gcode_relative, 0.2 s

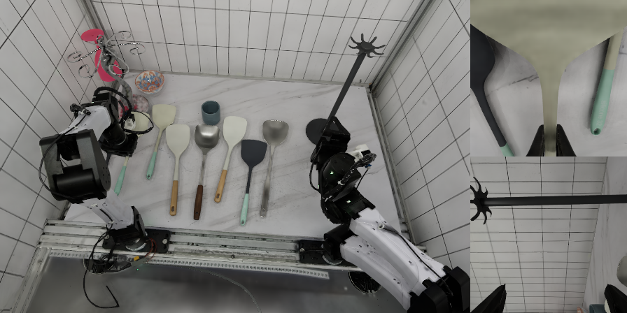R 287 -248 248, 100 -10 -1, -1 -1 -100, 92. L 273 387 63, 7 1 -100, -3 -100 -1, 10. Camera -190 8 867, 51 1 -86, 6 -100 3

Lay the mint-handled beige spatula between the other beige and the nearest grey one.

T1 G91 G1 X0.0 Y0.0 Z0.0 A0.0 B0.0 C0.0 S92.6
T2 G91 G1 X-0.4 Y0.1 Z0.1 A0.1 B-0.2 C0.1 S0.0
